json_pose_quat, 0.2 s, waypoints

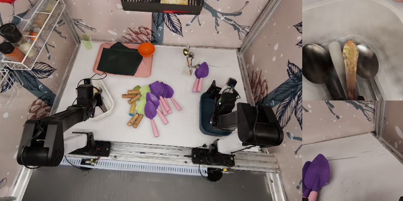R 356 -355 124, 95 -25 -18, -27 -96 -7, 88. L 278 339 42, 67 17 -72, 24 -97 -2, 11. Camera -131 -3 843, 45 2 -89, 7 -100 1
{"right": {"position": [0.356, -0.355, 0.124], "rotation": [0.058, 0.758, -0.127, 0.637], "gripper": 0.088}, "left": {"position": [0.278, 0.339, 0.042], "rotation": [0.052, -0.921, -0.107, -0.370], "gripper": 0.011}}

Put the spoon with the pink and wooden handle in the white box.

{"left": {"position": [0.286, 0.341, 0.046], "rotation": [0.046, -0.908, -0.106, -0.402], "gripper": 0.000}}
